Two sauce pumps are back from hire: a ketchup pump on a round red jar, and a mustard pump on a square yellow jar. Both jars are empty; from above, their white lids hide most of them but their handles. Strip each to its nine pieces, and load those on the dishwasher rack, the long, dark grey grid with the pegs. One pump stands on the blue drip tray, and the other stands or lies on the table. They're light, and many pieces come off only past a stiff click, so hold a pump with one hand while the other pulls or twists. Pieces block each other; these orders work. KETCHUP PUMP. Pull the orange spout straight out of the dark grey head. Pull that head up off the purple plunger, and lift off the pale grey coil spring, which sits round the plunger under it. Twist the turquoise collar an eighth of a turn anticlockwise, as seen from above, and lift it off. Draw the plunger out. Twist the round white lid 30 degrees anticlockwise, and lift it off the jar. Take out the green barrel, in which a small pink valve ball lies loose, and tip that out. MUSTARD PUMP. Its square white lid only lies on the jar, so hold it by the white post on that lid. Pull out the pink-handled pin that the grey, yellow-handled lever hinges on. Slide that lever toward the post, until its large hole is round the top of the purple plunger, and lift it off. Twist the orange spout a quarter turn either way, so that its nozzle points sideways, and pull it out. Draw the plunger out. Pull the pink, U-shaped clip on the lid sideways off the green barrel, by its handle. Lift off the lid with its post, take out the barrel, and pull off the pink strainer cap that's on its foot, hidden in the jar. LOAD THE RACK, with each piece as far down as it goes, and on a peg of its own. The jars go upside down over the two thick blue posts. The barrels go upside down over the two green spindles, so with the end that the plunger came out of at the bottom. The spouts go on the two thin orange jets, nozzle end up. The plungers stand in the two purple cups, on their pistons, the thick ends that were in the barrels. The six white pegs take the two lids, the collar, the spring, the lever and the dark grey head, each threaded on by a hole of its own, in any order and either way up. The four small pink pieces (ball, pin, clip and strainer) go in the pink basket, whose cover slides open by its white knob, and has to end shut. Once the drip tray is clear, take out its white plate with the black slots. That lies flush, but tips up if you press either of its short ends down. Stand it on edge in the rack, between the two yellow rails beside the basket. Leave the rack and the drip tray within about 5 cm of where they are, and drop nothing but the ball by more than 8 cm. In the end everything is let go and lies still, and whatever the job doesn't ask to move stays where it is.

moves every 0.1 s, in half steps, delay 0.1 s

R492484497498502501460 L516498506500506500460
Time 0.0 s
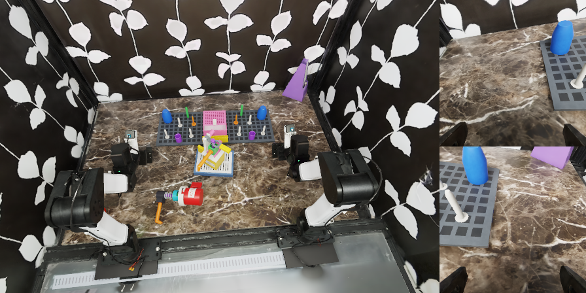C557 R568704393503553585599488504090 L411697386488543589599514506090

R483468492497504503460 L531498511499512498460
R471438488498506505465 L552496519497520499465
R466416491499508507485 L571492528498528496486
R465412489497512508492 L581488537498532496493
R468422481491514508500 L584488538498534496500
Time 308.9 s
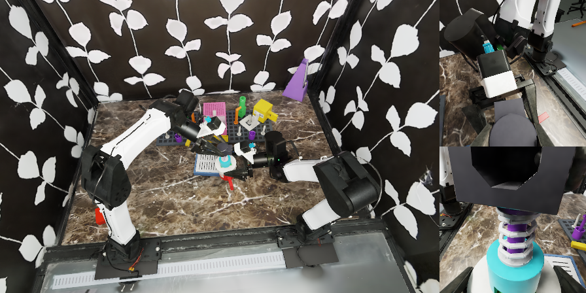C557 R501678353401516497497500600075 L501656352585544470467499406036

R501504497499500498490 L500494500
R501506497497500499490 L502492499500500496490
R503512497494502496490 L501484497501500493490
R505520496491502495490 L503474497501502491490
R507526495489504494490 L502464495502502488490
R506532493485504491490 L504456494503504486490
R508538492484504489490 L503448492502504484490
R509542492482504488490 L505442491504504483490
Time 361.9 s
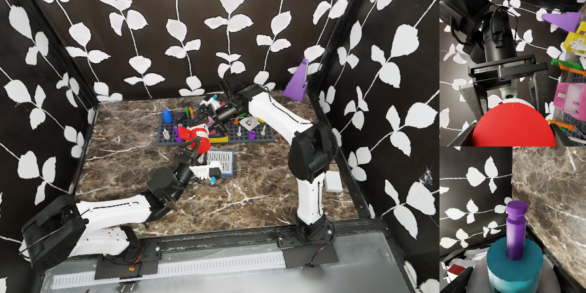C557 R477655372414543472544590504075 L483654358545491589526597497064

R500502496 L497502497498496494490
R500502496 L497502497
R501502497 L497504499
L497504499
L496502502
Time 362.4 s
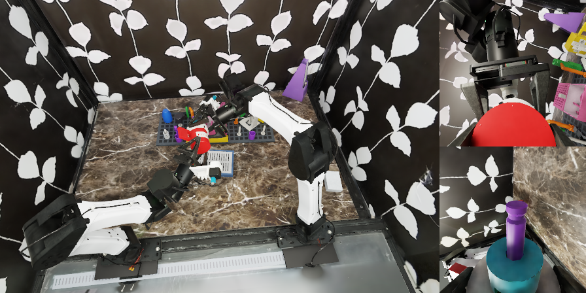C557 R477655371414542471543590504075 L483654358544489589528596498064

L496502502
hold
hold
hold
L498502501499500503490
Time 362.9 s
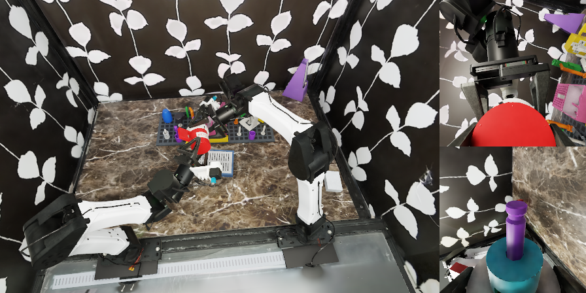C557 R477655371414543471544590503075 L483654358543489589529596497064

hold
L500502500498500505490
L500502500498500505490
L500502500498500505490
L500502500498500505490
hold
L502502499
L503502497
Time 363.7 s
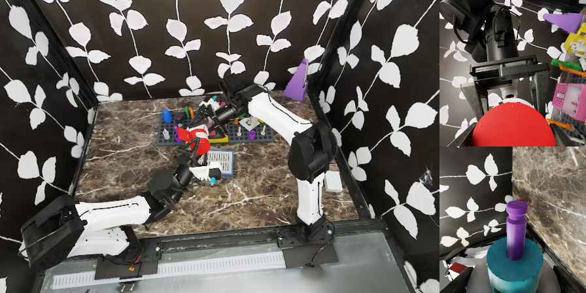C557 R476655370415543470544590504075 L483654357544490589528596496064

R502500504 L505502491
R502500504 L505500487
R502500504 L503500488
R501502508 L504502485
R498502512 L507500482
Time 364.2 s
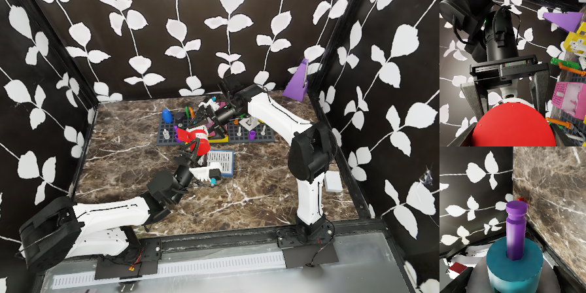C557 R476655369415542469543590503075 L483654356543491590528596496064

R500502515 L507500482
R499502522 L507500482
R496504532506504499490 L509502481
R495506539506504499490 L510502478502504504490
R497508545508504499490 L511504476502506504490
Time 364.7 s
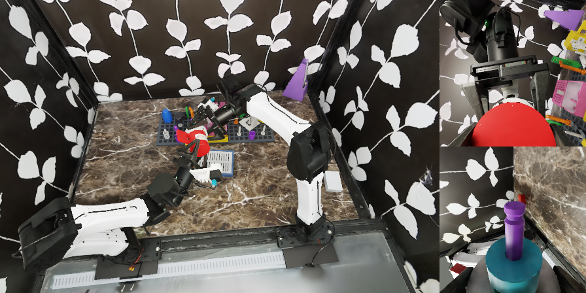C557 R476654368415542467544590502075 L483653355541491591528596497064

R499508544508506499490 L514504477500508504490
R503510542508506499490 L516506476500508504490
R504514540506506498490 L515510474501508506490
R497522534502504495490 L514504472502508504490
R494530527499502494490 L512498471503508501490
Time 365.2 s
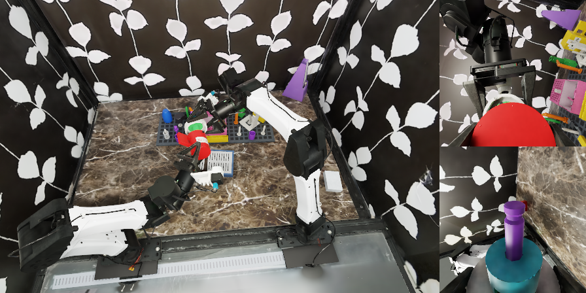C557 R475652374414541470541591506075 L484654352540493591527596496064

R495530524497502493490 L512494473504508500490
R499530518497502493490 L512496473504506500490
R501526517497504493490 L512496473504506500490
R502526514494504492490 L512494473504506500490
R502526514494502492490 L510492474504506500490
